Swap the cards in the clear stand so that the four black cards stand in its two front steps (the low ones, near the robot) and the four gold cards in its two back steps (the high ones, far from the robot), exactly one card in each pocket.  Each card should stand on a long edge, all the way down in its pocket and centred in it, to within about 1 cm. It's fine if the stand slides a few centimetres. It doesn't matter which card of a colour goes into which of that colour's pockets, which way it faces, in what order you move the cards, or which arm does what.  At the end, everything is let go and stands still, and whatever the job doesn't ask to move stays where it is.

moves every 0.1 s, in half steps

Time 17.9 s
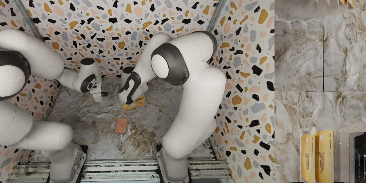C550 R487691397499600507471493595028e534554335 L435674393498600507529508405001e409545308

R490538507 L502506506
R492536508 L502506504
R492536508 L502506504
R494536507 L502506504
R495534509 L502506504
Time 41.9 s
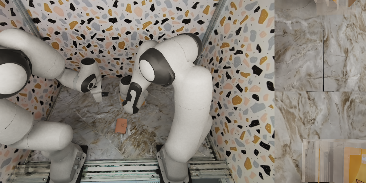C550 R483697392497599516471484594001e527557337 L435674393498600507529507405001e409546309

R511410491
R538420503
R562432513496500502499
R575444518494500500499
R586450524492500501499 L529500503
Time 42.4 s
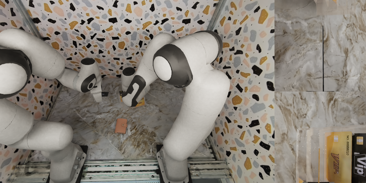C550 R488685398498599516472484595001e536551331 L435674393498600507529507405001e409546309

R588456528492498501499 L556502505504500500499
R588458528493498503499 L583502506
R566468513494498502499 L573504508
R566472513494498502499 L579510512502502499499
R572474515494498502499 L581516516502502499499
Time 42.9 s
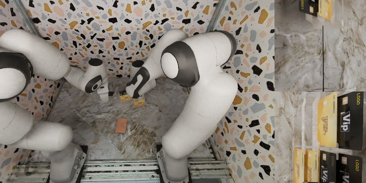C550 R501681405499599513471487595001e542550329 L446672393496599511529512405001e411546309

R583474521494498502499 L590520518
R568476517 L574524516
R571478520496498502499 L581526518497500497499
R574478521496496502499 L586528518497500497499
R583480526494496502499 L597528520499500498499
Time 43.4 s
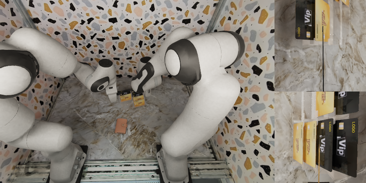C550 R514679411500599511470489595001e545549329 L458672394495599515529515406001e413546314

R566482518495496504499 L581526516
R569482519495496504499 L584530514
R569482521497496503499 L587534515497502497499
R580482525497496503499 L594536517
R562484519 L578534515
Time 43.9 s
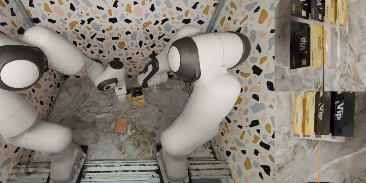C550 R528678417501599510469491595001e548549330 L472673395495598517528518406001e415548321

R568486521495498504499 L565552514495500498499
R568486523495498504499 L551568513
R579488527495496504499 L545582514
R561490522497496503499 L538574512492500497499
R565494525497496503499 L531578513493500494499
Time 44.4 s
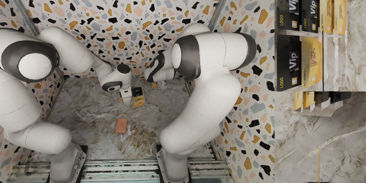C550 R541675422502600509468492594001e550549330 L478680396493598518528519406001e418552330

R566498528495496504499 L523582514493500494499
R572500532495496504499 L519584514495500493499
R560502529495498504499 L517574510495500493499
R555502527497498503499 L520558507495502493499
R543502521498498505499 L520542507496502495499
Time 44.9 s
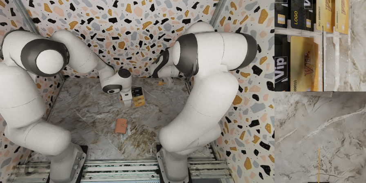C550 R553675427504600508467494594001e552550333 L478689396493598517529518406001e421556338

R537502517498496505499 L520528507496502495499
R534500514496496506499 L518522507496500495499
R530500514496498506499 L516522506496500495499
R524500511496498506499 L515522505496500495499
R520502511499498507499 L515522505496500495499
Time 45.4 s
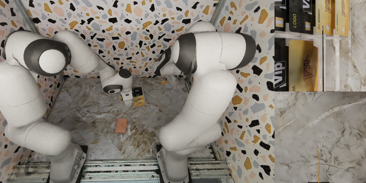C550 R559674430504600507466495594001e553551335 L479690397494598516528517406001e421557340

R518502507499498507499 L512520503
R518502507499498507499 L508514503
R520502507498498505499 L503506503
R513500505499498507499
R508500503499498507499 L498492501
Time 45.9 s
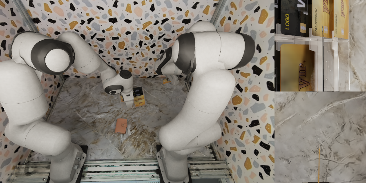C550 R562674431505600506466496594001e553551337 L481693397496599514529515405001e422559343

R504502500499498507499 L497492499
R501502497499498507499 L497492499
R501502497499498507499 L497492499
R501502497499498507499 L497492499
R501500497498498505499 L497492497
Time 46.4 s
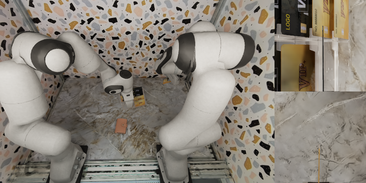C550 R563674431503600506465496594001e553551337 L481693397496599514529515405001e422559343

L497492497
L495492498
R496500502 L495494498
R496500500 L495494498
R496500500 L496498495
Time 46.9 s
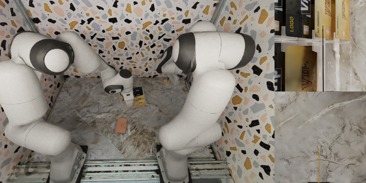C550 R563674431502600505465496594001e553551337 L481692398496599515529516406001e422558343

L495500493
L495502493
L496502495
hold
hold
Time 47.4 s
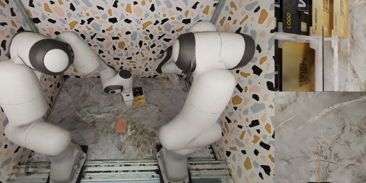C550 R562674431502600505465496593001e553551337 L480692397496599515529516406001e422558342

hold
hold
L503500501
L505500502
L505500502
L503500503
L503500503
L503500503
L503500503
L503500503
L503500503
L503500503
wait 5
L503508503
L505514507
L506522504
L506528504
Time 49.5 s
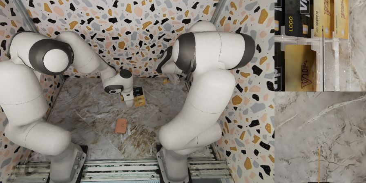C550 R562674431502600505465496594001e553551337 L481692398496599516528516405001e422558342

L504536505493498499499
L503540507488498497499
L505544507488498497499
L504544505490498496499
L505538502491498495499
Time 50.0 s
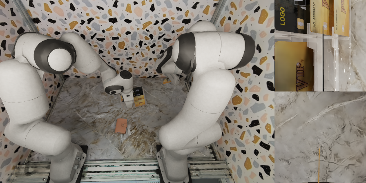C550 R562674431502600505465496594001e553551337 L480696398495599513528514405001e423560345

L506534500493498494499
L506532498495498493499
L506528498496498495499
L506528493496498495499
L505526487496500495499
L505526487496500495499
L505526487496500495499
L505526487496500495499
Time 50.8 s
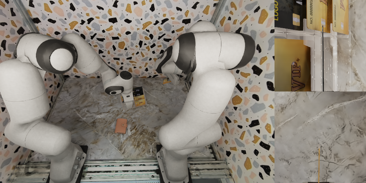C550 R562674431502600505465496594001e553551337 L480697397495599512529513405001e423561346

L505526487496500495499
L504526490
L502524490
L503520492
L502516495
